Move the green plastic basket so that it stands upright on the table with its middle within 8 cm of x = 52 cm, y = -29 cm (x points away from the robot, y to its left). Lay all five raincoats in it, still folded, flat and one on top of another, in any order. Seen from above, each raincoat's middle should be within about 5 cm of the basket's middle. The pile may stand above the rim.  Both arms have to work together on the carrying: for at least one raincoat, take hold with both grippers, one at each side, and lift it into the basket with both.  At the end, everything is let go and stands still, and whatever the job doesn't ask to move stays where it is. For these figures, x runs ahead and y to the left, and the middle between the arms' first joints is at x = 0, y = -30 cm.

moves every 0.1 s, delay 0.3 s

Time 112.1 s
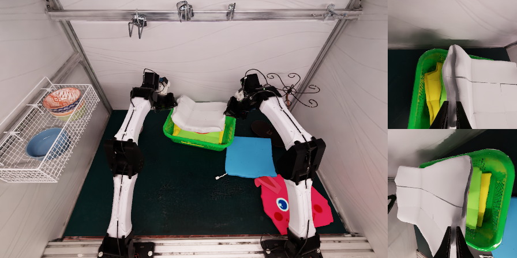C549 R536645398453579541580557482009 L475646417550568554586456476009

L501496499
L501496499
L500496499
L500496499
L500496499
R501512504 L503508502499500499492
R502524507498500501492 L504521506497500500492
R502536507497500501492 L504534506496500500492
R501538506497500502492 L504546506495500500492
R499529505 L503547505494500501492
R498526503498499502492 L502542503494499501492
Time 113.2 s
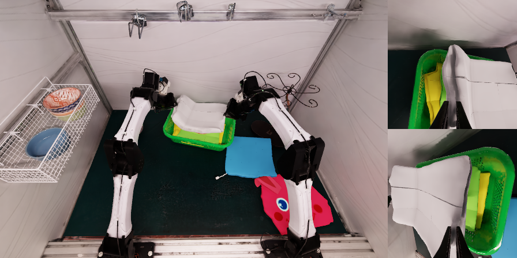C549 R537650399454579540580556481009 L475646417550567555586456475009

R498520506 L502533505
R499523505499499502493 L501539504496499501492
R499520502 L501535501495499501492
R500517502 L499527502497499500492
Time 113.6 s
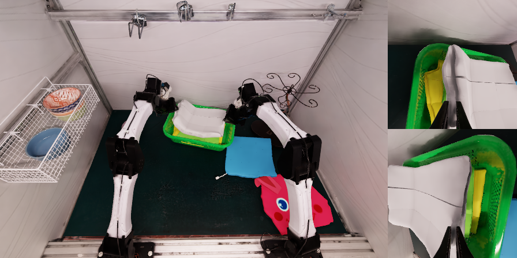C549 R537659400454581537580556479009 L476655418550569552586456477009

R501516502 L499528502497499500492
R501517500499500502493 L498531501495499501492
R500513500 L498528500495500501492
R499510500500499503493 L497528499495500501492
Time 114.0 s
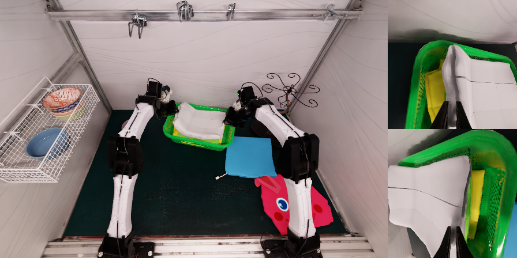C549 R538664400454581536580556478009 L476660419549570552587456477009

R499508500500499503492 L497531499495500501492
R499507500500498503492 L498534499494500501492
R499506499499498503493 L498535498494500501492
R498505499499498503492 L498533498494500501492
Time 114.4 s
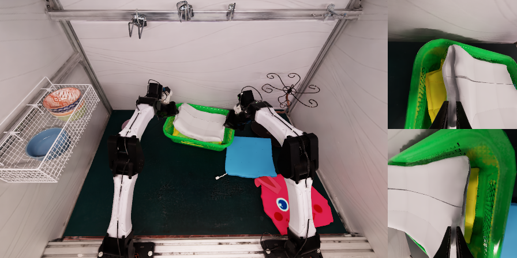C549 R539669400454581536580555477009 L476662419549569552587456477009

R497505498 L498533497493500501492
R497505498 L498531497493500501492
R497505498 L498531497493500501492
R497505498 L498531497493500501492
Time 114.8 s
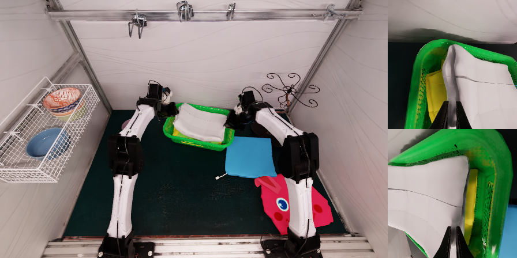C549 R540670400453581536579556477009 L476663420549569553587456477009

R496505498 L498530497493500501492
R496505498 L499525496494500500492
R497506498 L500516495496501500492
R497505498 L502506495
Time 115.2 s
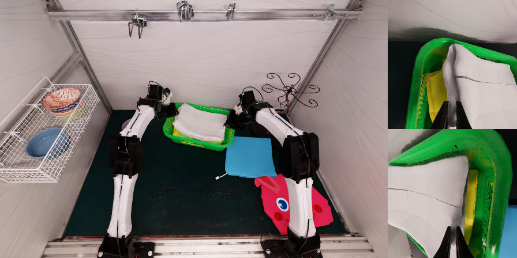C549 R540669401453580536579557477009 L475666420549570552587456478009

R497503498 L504499497
R497500499 L505497498
R497498499 L505497498
R497498499 L505497498
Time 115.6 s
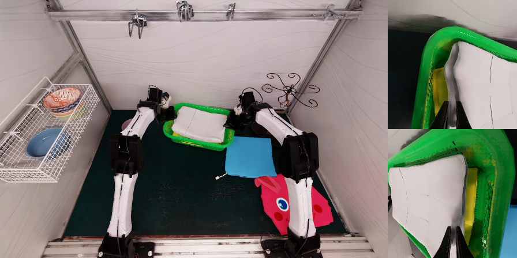C549 R540671400452581535579557477009 L473671419547573550588456482009

R498498499 L505497498
R498498499 L505497498
R498498499 L505496499
R498498500 L504496499
R499498500 L504496499
R499498500 L504496499
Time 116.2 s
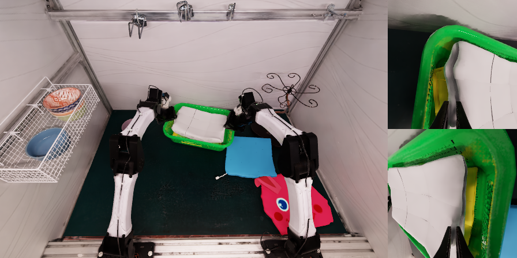C549 R540671400452581534579557477009 L473671419547573549588456481009

R499498500 L504496499
R499498500 L504496499
R499498500 L504496499
R499498500 L504496499
R499498500 L504497499
R499498500 L503497499
R499498500 L503497499
R499498500501500500524 L503497499500501499524
R499499500501500500524 L502497499500501499524
R499499499500500500519 L500497502500498500518
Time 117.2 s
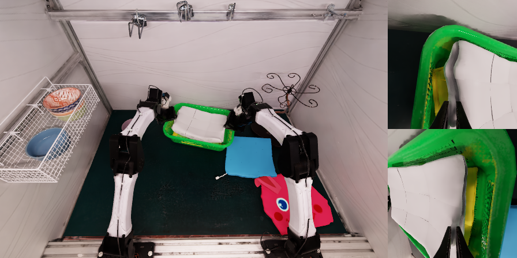C549 R540671400452581534579557477009 L473671419547573549588456481009

R501503493496501499500 L487496512502492502500
R501505490494501499500 L478496516503489503500
R501504490494501499500 L477496517503489503500
R501503492495501500500 L479496516504490504500
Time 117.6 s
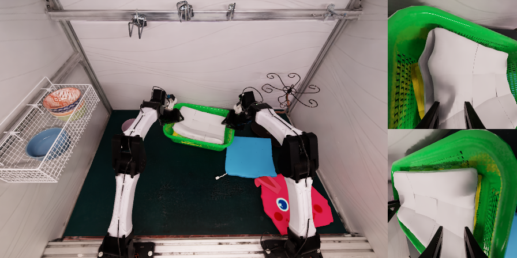C549 R539670403451579538579558481032 L481671414556572541583452472031

R501502494496502500500 L486496513504493503500
R501500497 L494496509503496503500
L499497505502498501500
L501498502
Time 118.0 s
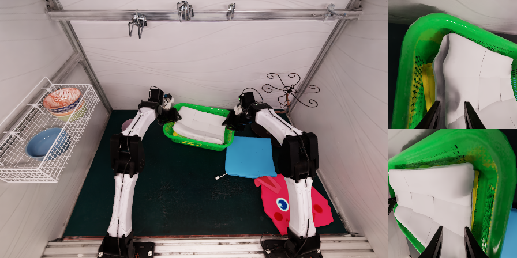C549 R540671401452580535580557478033 L475672417551573546586454479031

R500498501 L502502499
R500498501 L502503498
R500498501 L502504497
R500498501 L501503497
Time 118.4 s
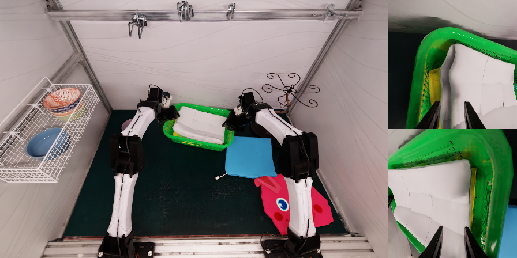C549 R540672400453581534579556476033 L475670419549572550587455479031

R500498501 L501503497
R499498501 L501503498
R499498501 L501503498
R500498501 L501502498
R500498501 L500502498
R500498501 L500502498
R499498501
R500498501
hold
R500498501
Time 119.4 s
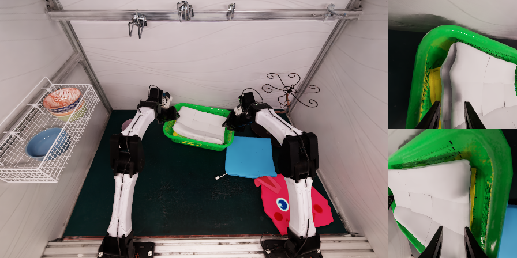C549 R540672400453581534579556476033 L475671419549573549587455480031

R500498501
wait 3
R501485499501499500500 L502485498503498499500
R502471497502498499500 L503471497505496499500
R508468489501496498505 L512464488506495498500
R514471479500495498505 L521457484509494498500
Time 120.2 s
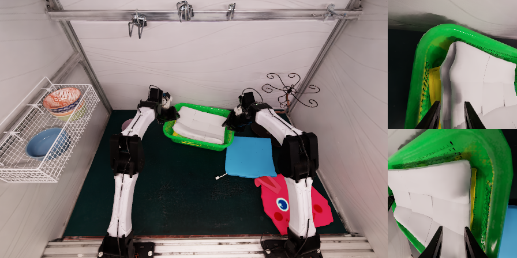C549 R540671400453581535579556476033 L475671418549573548587455480031

R519481471498494498500 L528461478509494498500
R524496467496495498500 L531472478508494498507
R525510464495495498500 L529483479507493499507
R523518463495495498500 L525492479505492499500
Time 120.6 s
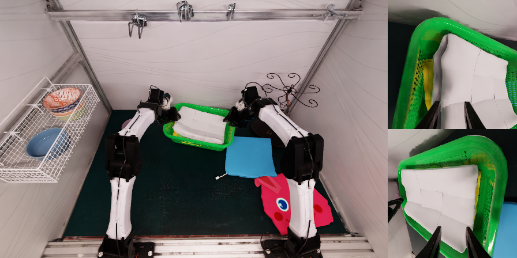C549 R541661399452580537580557481037 L478666411549572550587453483031

R514515473497495499500 L516493488504493500500
R513510478500495500505 L517491489505493499500
R514508478502495500505 L519489487505493499500
R519511472501495500500 L522492478504493499500
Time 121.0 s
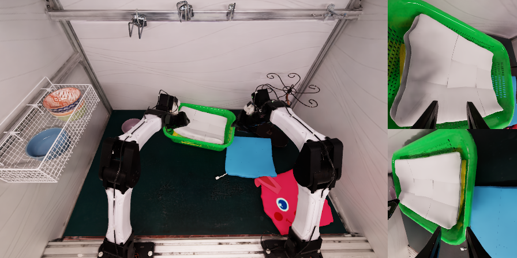C549 R551661387455583533583553481037 L490663399548571551586452485038

R514508479501496500500 L519489485505494499500
R514508481502495501500 L520489485505494499505
R514510479502495501500 L520491485505493498505
R518514471501495500500 L522494478504492499500
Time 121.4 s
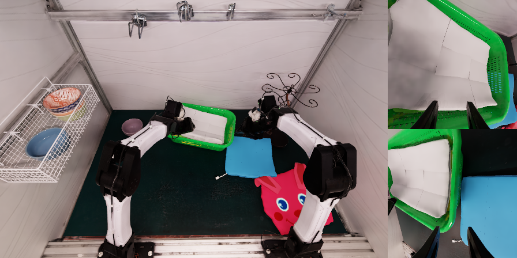C549 R556662381455583533584552483042 L496664392547571552587451488038

R514511478500496500500 L518493484504493499500
R513509479501495500506 L520492485504494498500
R513510477501495501506 L519492485504493498500
R517515470500495501500 L521495479503492498500
